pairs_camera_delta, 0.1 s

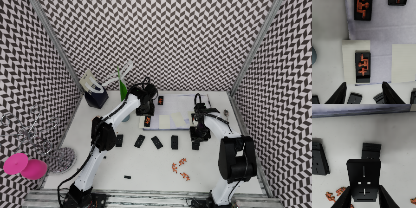R 225 201 876, -4 64 77, 100 4 1, 38. L -56 63 967, 7 43 90, 100 2 -8, 56. Camera 881, -2 -64 -77

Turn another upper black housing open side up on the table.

R: position x=-33 y=-3 z=-18 rotation rx=-0.3 ry=-9.6 rz=+7.9 grip=-3 | L: position x=-2 y=+16 z=-22 rotation rx=-3.4 ry=+9.9 rz=-5.7 grip=+16
